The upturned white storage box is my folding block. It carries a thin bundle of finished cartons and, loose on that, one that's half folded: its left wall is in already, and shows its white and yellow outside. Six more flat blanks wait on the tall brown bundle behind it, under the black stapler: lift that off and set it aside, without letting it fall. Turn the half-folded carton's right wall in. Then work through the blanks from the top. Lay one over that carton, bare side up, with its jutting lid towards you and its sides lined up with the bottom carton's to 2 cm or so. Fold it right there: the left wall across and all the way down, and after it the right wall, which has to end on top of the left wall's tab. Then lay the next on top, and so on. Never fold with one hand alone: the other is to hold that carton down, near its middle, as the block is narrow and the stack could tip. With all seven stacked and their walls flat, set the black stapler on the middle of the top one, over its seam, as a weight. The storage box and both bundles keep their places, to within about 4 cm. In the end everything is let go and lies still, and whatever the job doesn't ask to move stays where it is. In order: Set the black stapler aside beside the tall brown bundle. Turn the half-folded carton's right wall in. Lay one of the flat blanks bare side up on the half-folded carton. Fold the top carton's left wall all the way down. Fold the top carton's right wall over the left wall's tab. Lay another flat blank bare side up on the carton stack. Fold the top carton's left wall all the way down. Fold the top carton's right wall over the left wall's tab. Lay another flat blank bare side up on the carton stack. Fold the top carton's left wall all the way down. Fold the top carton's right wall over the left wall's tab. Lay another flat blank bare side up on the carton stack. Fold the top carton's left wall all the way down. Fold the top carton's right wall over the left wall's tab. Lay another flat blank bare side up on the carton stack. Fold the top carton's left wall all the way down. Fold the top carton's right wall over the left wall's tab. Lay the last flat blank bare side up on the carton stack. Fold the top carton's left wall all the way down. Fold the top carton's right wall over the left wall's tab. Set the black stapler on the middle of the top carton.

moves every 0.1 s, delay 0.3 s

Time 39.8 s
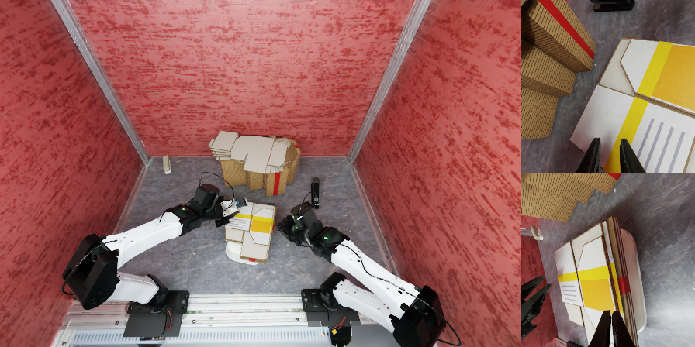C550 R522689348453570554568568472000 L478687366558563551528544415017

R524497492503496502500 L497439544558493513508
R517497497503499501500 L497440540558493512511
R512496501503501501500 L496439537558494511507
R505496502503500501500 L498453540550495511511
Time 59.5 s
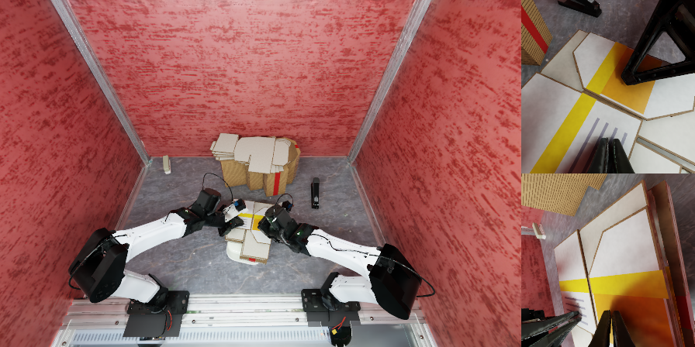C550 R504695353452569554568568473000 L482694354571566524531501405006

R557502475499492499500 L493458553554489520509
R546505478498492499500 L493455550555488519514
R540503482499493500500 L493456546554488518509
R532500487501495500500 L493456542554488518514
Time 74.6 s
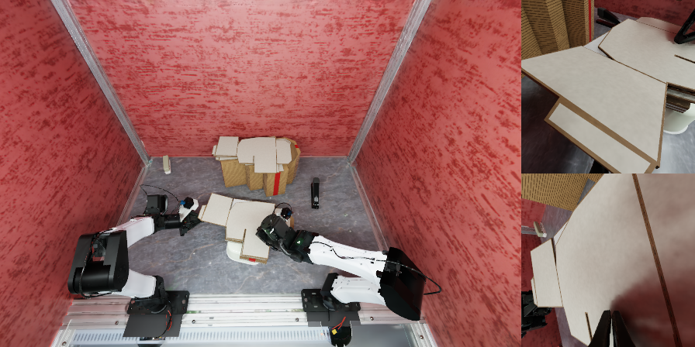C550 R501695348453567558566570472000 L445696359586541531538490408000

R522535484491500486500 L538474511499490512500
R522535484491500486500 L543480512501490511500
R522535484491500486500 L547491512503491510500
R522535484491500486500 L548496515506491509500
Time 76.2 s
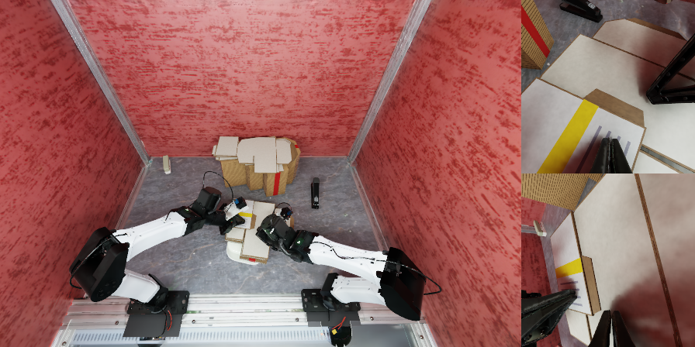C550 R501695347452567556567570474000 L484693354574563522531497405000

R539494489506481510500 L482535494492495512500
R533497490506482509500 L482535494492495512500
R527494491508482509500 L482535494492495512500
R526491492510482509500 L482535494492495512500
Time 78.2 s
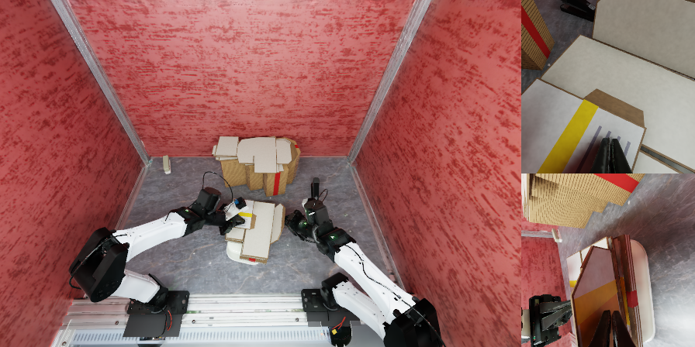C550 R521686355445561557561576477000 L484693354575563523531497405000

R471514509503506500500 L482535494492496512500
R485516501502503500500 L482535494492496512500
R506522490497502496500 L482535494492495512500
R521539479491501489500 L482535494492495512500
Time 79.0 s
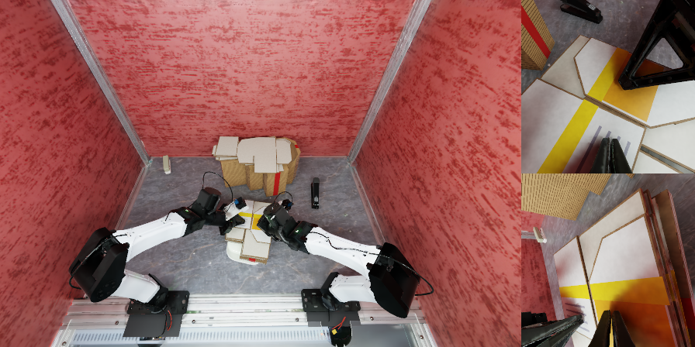C550 R502694356454568557566569472000 L484693354575563523531497405000

R520536481489500487500 L482535494492495512500
R520536481489500488500 L482535494492496512500
R520536481489500488500 L482535494492496512500
R521536481489500487500 L482535494492495512500
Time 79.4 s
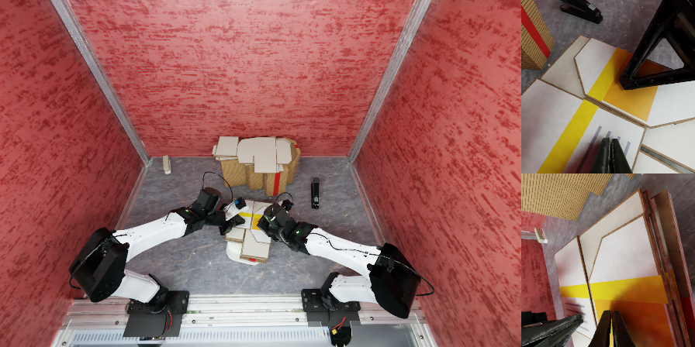C550 R502694356454567558566570472000 L484693354575563523531497405000

R512521487493499492500 L488515498496497508500
R503506493497497496500 L493496501501499505500
R519493484494494494500 L488480517514494513514
R534481476492492491500 L483465533527490521509
R552480472494491494500 L489453549542487524514
R558479475499491500500 L495448556552486523506
R558487478501491502500 L496457554553486523514
R554498477500491501500 L496460553553485523510
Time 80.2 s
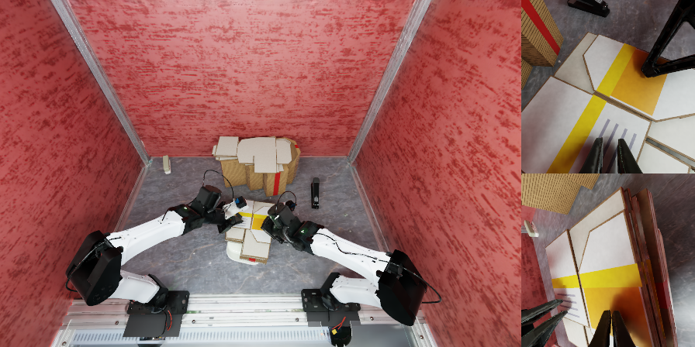C550 R508692352454572552570565471000 L482689357567567531534510406011

R544502480500492500500 L498456551553484521514
R537500483501492501500 L499457548553484521509
R530497489503495501500 L499458543552484520514
R527496494504497501500 L497458539551483519510
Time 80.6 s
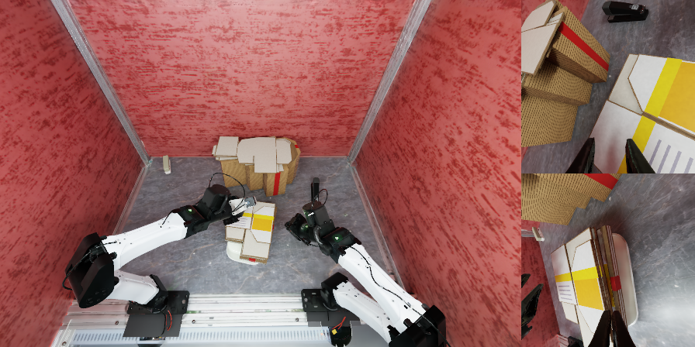C550 R529686348453570553568568471000 L485679366552558563530557423027

R519495499504499501500 L497457536551483518515
R514495503504502500500 L498455533550484517510
R506495503504500500500 L500469535544486516514
R501494503504499500500 L502481537538488515509
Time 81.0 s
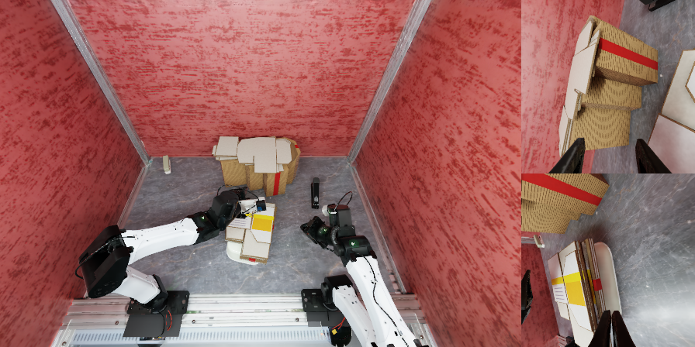C550 R542685346454569556566569470000 L488673376538533586517589458045

R499494502504499500500 L504498541522492509505
R499494503504499500500 L504508545509494504500
R499494503504499500500 L501494545505494497500
R500494503504499500500 L503487541505495495500
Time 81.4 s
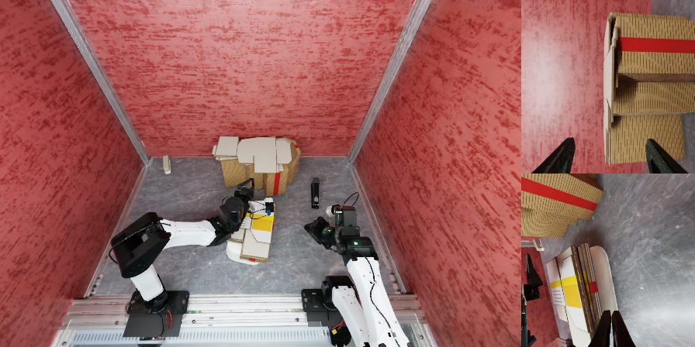C550 R544685346455569557565569469000 L492675385531508595496600492061

R500494503503499500500 L502489533504496496496
R500495503503499500500 L501495530503496497500
R500496503 L498497524502495498466
R500496503 L496497520502495498468
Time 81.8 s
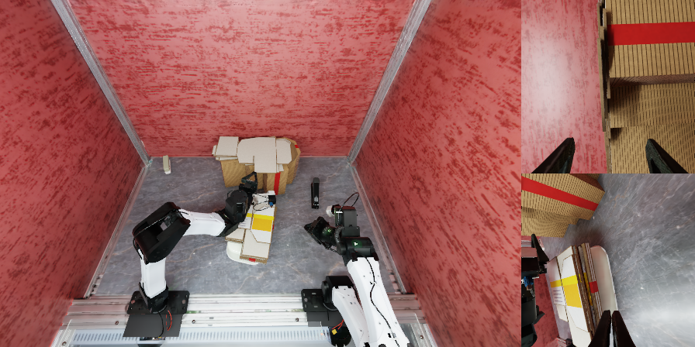C550 R544685346454568557566569470000 L494677397528505596494600496060

R500496502 L496496514502495498483
R500497502 L495496511502495498500
R500497501 L495497510502495498500
R500498501 L495497510502495498500
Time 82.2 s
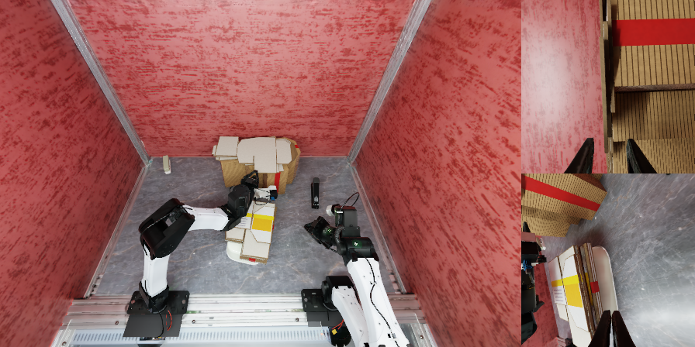C550 R544685346454568557566569471000 L495676402528505596495600497026

R500498501 L495497510502495498500
R500498501 L494497510502495498500
L494497508502496498500
L494497505502496498500
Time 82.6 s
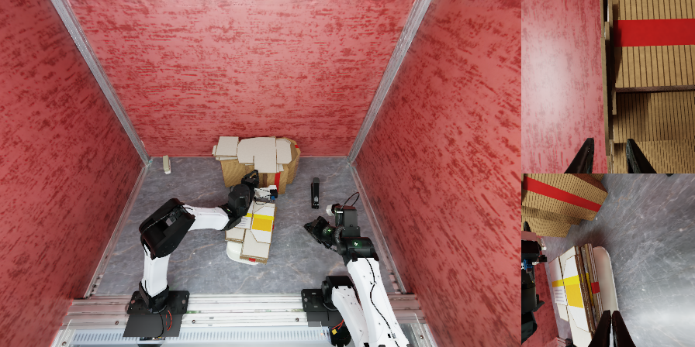C550 R544684346454567558566570471000 L495676402528505596495600497026

L496495503502497498500
L498494501502498498500
L499495500
L500497500
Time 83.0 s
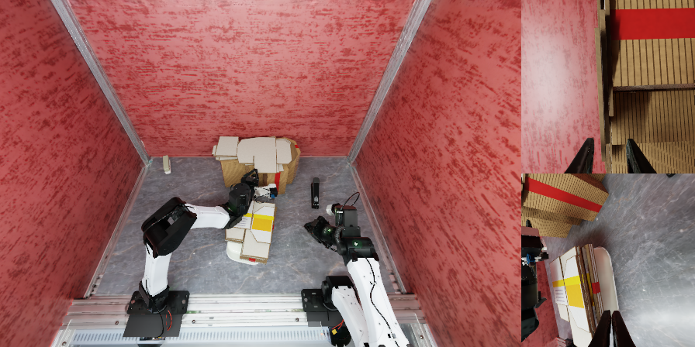C550 R544684346454567558566570472000 L494677404525504597495600497026

hold
hold
hold
hold
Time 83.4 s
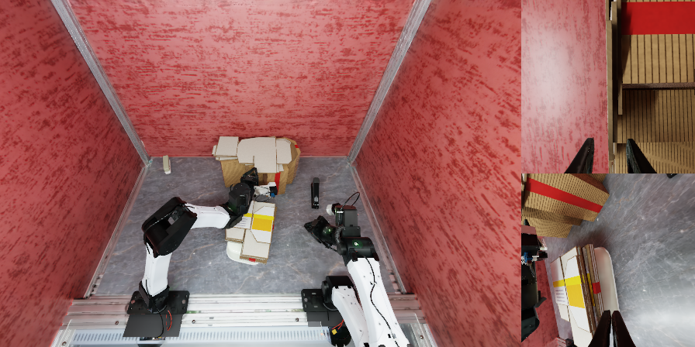C550 R544684346454567558566570472000 L494676405523502597497600498026

L499501499500501500492
L497501499500501500492
L497500499500501500477
L497501499500500500481
L498502499499500500495
L498502499
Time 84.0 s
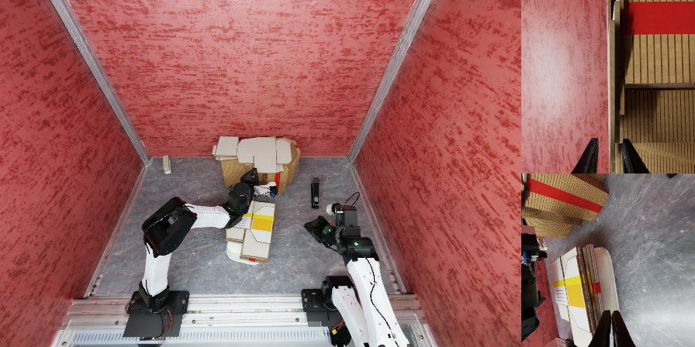C550 R544684346454567558566570472000 L494675405523502597497600499012

L498502499
L499502499
L498499499501500502498
L497496499502500503498
L496480495503499503498
L494464491504499502498
L487461465504500499498
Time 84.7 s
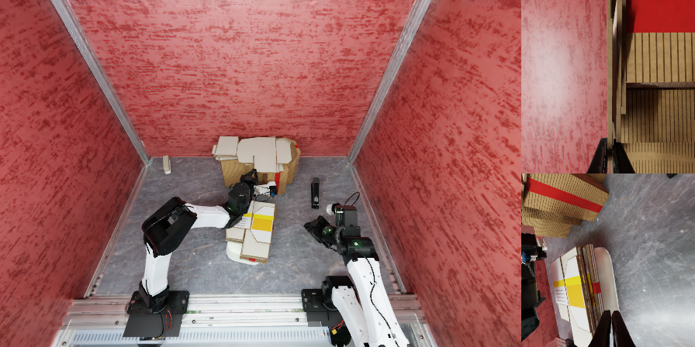C550 R544684347454567558566570472000 L494675405523502597497600499003

L481462439504501497498
L477476419502501498498
L481487413500502499498
L479494416499501500498
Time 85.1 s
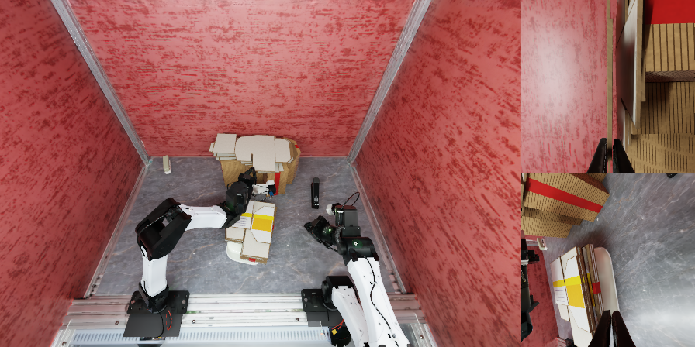C550 R544684347454567558566570472000 L491670401523501597496600500003

L474499419498499501498
L470500421498497501498
L469501422498496501498
L471501424499497496498
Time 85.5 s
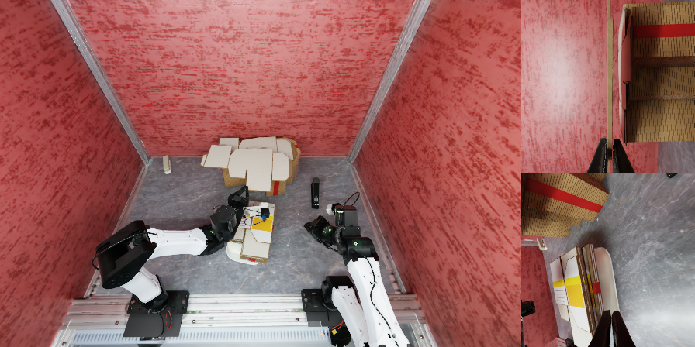C550 R544684347454567558566570472000 L486666372528501596495600500003

L473502426498498492498
L482522440497500490498
L490540453495501489498
L495552473496501495498
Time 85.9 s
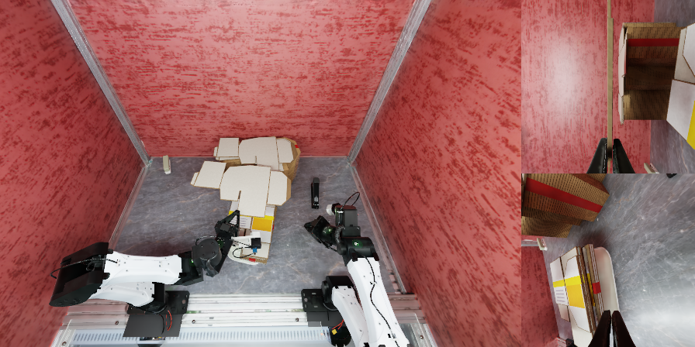C550 R544684347454567558566570472000 L480664345533500594499600500003

L499549483498501499498
L498533492499501501498
L498523495500501503498
L497510497
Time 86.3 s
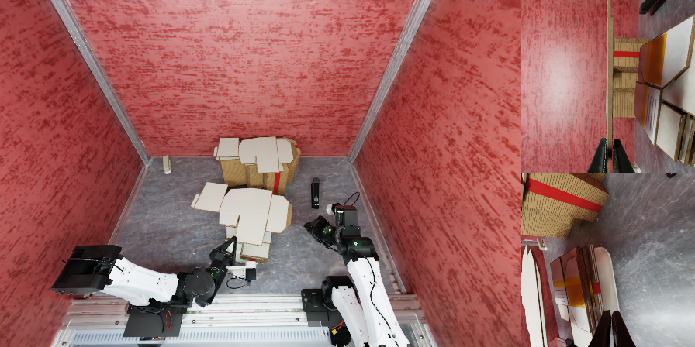C550 R544684347454567558566570472000 L479678329539503592500600497003

L498505497
L498502498
L498501498
L498502498
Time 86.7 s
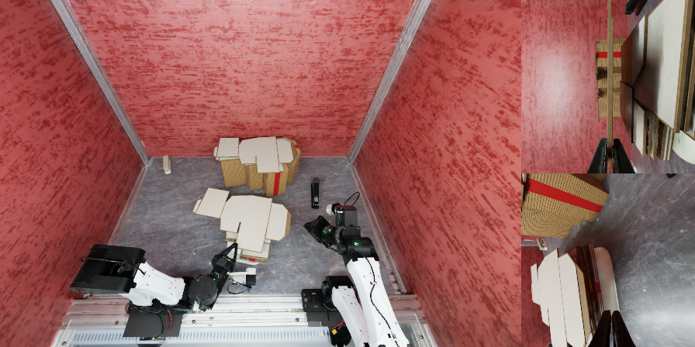C550 R544684347454567558566570472000 L479685328539504592496600497003

L498502498
L498502498
L498502499
L498501500
